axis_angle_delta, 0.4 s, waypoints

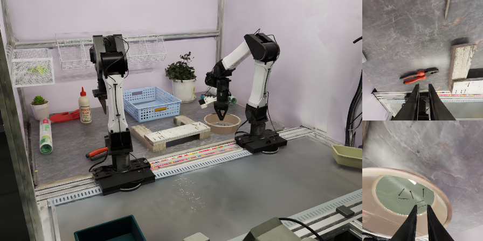R 220 -265 45, -2 -1 -100, 71 -71 0, 19. L 281 274 147, -1 0 -100, -3 -100 0, 20. Camera -931 530 587, 83 -41 -38, -44 -90 0

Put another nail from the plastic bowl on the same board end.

right position: 0.2 0.0 -0.3; rotation: 0.15 -0.91 0.38 0.5; gripper: 2.0
left position: 0.0 0.0 0.0; rotation: 0.37 0.89 -0.26 0.1; gripper: 2.0
